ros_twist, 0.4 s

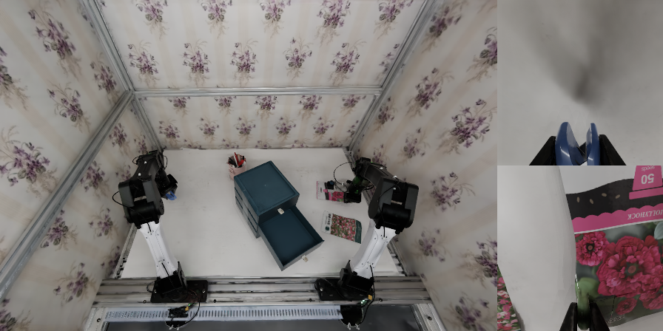R 368 -421 33, 3 3 -100, 93 -36 2, 8. L 399 425 53, -1 -1 -100, 68 -73 0, 32. Camera -133 49 889, 65 0 -76, -1 -100 0

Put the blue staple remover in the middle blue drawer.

right_twist: {linear: {x: -0.009, y: 0.002, z: -0.004}, angular: {x: 0.00, y: 0.02, z: -0.01}}
right_gripper: {position: 0.028}
left_twist: {linear: {x: -0.063, y: -0.094, z: 0.040}, angular: {x: -0.01, y: -0.02, z: -0.31}}
left_gripper: {position: 0.014}
